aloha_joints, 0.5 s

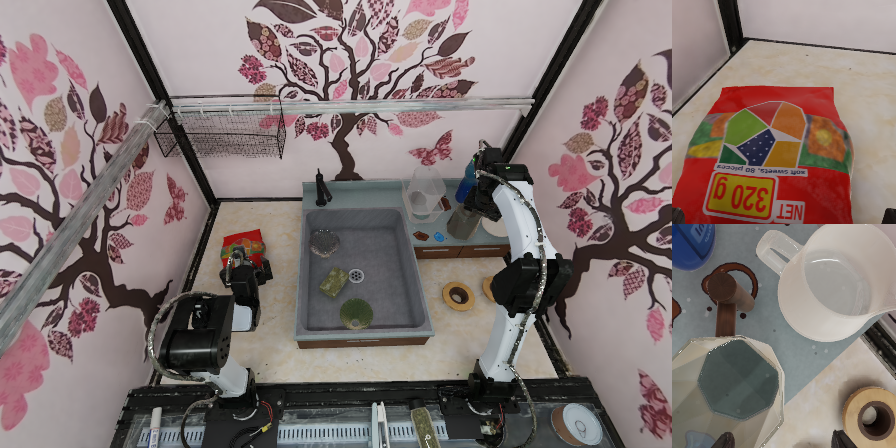R joints -4 116 126 -78 20 31, 451 -388 242, 34 -36 -87, -64 -77 7, 49. L joints 0 92 20 52 -15 -4, 384 354 86, 90 29 -32, 29 -96 -4, 95. Camera -126 62 885, 64 -1 -77, -2 -100 -1
[0.008, 1.603, 0.354, 0.905, -0.267, -0.067, 1.00, -0.062, 2.027, 2.199, -1.353, 0.342, 0.544, 0.52]

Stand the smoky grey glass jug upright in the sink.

[0.008, 1.603, 0.354, 0.905, -0.267, -0.067, 1.00, -0.088, 2.027, 2.043, -1.190, 0.323, 0.519, 0.40]
